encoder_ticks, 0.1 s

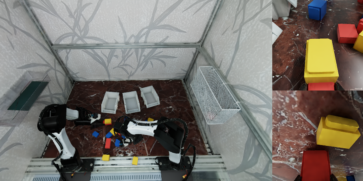R joints 63 105 67 -63 15 -52, 159 -84 43, 15 -30 -94, 89 45 -1, 31. L joints 8 113 45 -24 66 94, 282 187 19, 9 -91 -40, -100 -10 0, 31. Camera -109 -68 886, 63 0 -78, -2 -100 -1
2766,3240,2807,1329,2219,1457,31,2141,3339,2565,1776,2800,3114,31

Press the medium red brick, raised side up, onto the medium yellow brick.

2763,3245,2815,1326,2214,1453,0,2141,3339,2565,1776,2800,3114,0
